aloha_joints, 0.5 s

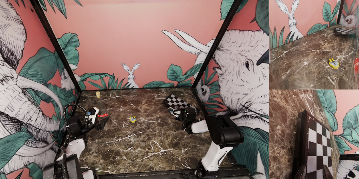R joints 1 105 33 48 -5 -66, 439 -288 63, 91 8 -42, 41 -41 81, 27. L joints 19 73 27 25 59 18, 337 265 182, 72 -66 -19, -67 -74 2, 73. Camera -83 79 850, 70 -4 -72, -5 -100 0
[0.333, 1.281, 0.473, 0.429, 1.023, 0.319, 0.75, 0.016, 1.837, 0.578, 0.840, -0.083, -1.146, 0.28]

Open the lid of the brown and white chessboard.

[0.333, 1.281, 0.473, 0.429, 1.022, 0.319, 0.33, 0.014, 1.939, 0.554, 0.963, -0.079, -1.143, 0.27]
